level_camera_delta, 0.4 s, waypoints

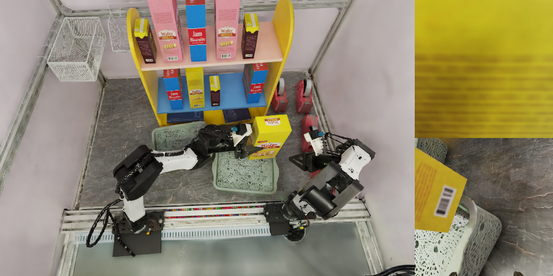R 328 846 354, -69 60 40, 72 57 39, 40. L 171 761 389, 99 1 11, 11 -1 -99, 57. Camera 992, -1 88 47, 100 2 0

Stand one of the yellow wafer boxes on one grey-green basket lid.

R500500500500500500499 L490495481501516499489
